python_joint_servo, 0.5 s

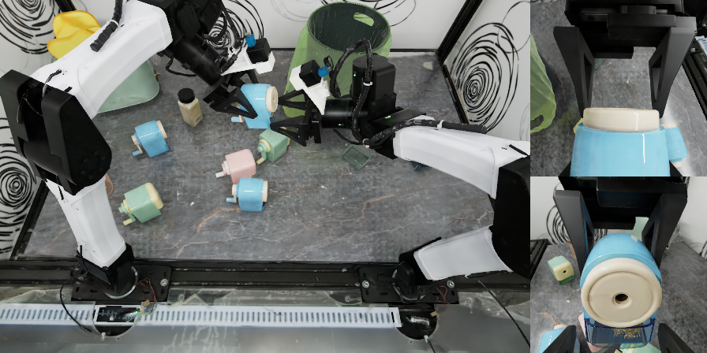R joints 24 82 46 13 -52 -16, 293 -29 214, 20 95 -24, 98 -22 -3, 69. L joints -25 109 107 -75 46 69, 307 24 232, -17 -71 -68, -98 21 3, 57. Camera -129 -1 703, 49 0 -87, 1 -100 0
right.servo_j([0.412, 1.425, 0.801, 0.234, -0.905, -0.279])
right.gripper.move(0.069)
left.servo_j([-0.440, 1.898, 1.863, -1.302, 0.805, 1.211])
left.gripper.move(0.057)

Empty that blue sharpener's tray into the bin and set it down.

right.servo_j([0.412, 1.428, 0.801, 0.235, -0.896, -0.278])
right.gripper.move(0.064)
left.servo_j([-0.440, 1.900, 1.863, -1.302, 0.805, 1.211])
left.gripper.move(0.040)
